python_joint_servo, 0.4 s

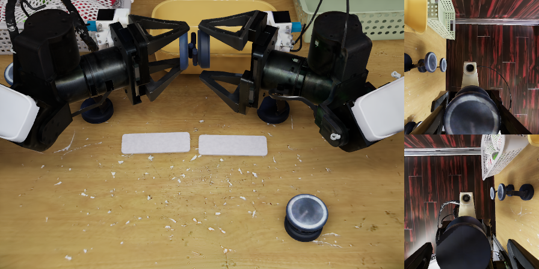R joints 29 91 32 58 -37 90, 308 -18 208, 41 91 -3, -3 -2 -100, 88. L joints -29 90 32 57 36 -90, 313 22 214, 43 -90 -2, 2 -1 100, 61. Camera -258 -1 726, 63 -1 -78, -1 -100 0
right.servo_j([0.498, 1.584, 0.553, 1.008, -0.643, 1.579])
right.gripper.move(0.088)
left.servo_j([-0.501, 1.566, 0.552, 0.996, 0.626, -1.570])
left.gripper.move(0.061)

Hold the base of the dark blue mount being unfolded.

right.servo_j([0.505, 1.590, 0.577, 1.001, -0.622, 1.579])
right.gripper.move(0.048)
left.gripper.move(0.021)
